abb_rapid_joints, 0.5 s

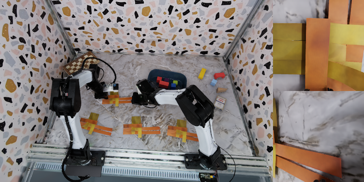R joints 43 122 72 -3 -15 45, 343 72 16, 26 58 -77, 15 -81 -56, 0. L joints -2 115 75 -48 17 78, 367 242 24, 4 -30 -95, -99 -15 1, 16. Camera -143 18 893, 54 3 -84, 3 -100 -2
T_ROB_R: MoveAbsJ [43.1,121.8,71.9,-2.6,-14.8,44.6], vmax, fine, tool0;
T_ROB_R: g_MoveTo 0.0;
T_ROB_L: MoveAbsJ [-1.9,115.1,75.3,-47.7,17.1,78.4], vmax, fine, tool0;
T_ROB_L: g_MoveTo 16.2;

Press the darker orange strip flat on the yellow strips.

T_ROB_R: MoveAbsJ [43.1,122.7,71.8,-3.3,-14.6,44.6], vmax, fine, tool0;
T_ROB_L: MoveAbsJ [-2.0,115.0,75.7,-48.1,17.0,78.4], vmax, fine, tool0;
T_ROB_L: g_MoveTo 30.5;
